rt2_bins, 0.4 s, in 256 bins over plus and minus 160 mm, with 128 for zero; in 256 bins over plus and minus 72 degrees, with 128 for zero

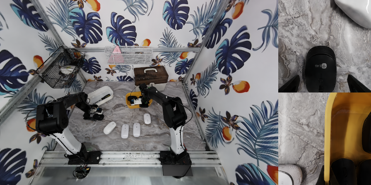R 381 -74 62, 5 30 -95, 99 14 10, 4. L 298 309 41, -8 -35 -93, -99 13 4, 84. Camera -56 -62 796, 63 0 -78, 0 -100 0

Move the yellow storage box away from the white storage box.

0 127 128 122 128 128 129 161 127 126 121 128 128 128 21
